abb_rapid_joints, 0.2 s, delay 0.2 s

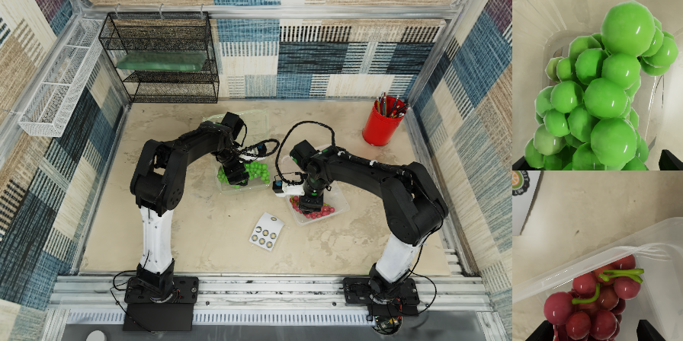R joints 35 99 65 -50 -3 -49, 258 -114 50, 2 9 -100, 99 -11 1, 60. L joints -24 117 85 -47 13 47, 373 97 43, 7 -28 -96, -95 -31 2, 86. Camera -186 28 925, 54 2 -84, 1 -100 -1
T_ROB_R: MoveAbsJ [35.0,99.3,64.9,-50.3,-3.5,-48.6], vmax, fine, tool0;
T_ROB_R: g_MoveTo 60.4;
T_ROB_L: MoveAbsJ [-24.3,116.7,85.1,-47.0,13.0,46.8], vmax, fine, tool0;
T_ROB_L: g_MoveTo 86.0;

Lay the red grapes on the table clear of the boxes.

T_ROB_R: MoveAbsJ [34.9,100.2,61.7,-47.7,-3.2,-48.2], vmax, fine, tool0;
T_ROB_R: g_MoveTo 60.1;
T_ROB_L: MoveAbsJ [-24.3,117.5,84.4,-44.6,13.1,46.9], vmax, fine, tool0;
T_ROB_L: g_MoveTo 85.7;
